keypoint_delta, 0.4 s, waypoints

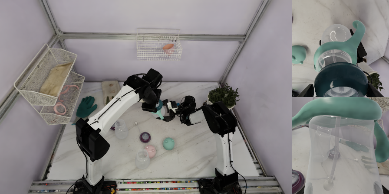R 88 743 521, -99 0 -10, -10 -31 95, 78. L 62 617 479, 34 88 33, 24 -42 88, 66. Camera 870, 2 76 65, 100 -2 0

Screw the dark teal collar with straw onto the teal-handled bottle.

R500500500496488539503513462 L502521506484521461502485532
